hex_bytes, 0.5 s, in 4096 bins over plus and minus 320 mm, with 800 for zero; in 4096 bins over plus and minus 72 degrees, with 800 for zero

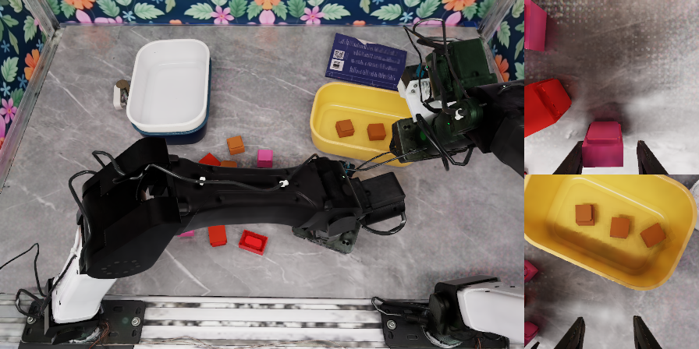R 250 559 365, -8 92 40, 98 0 18, 44. L 109 668 246, 9 97 21, 93 0 -37, 49. Camera 701, -1 88 48, 100 1 0

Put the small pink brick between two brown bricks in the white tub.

8008008008008008008B97FE8007FE8047FD800853
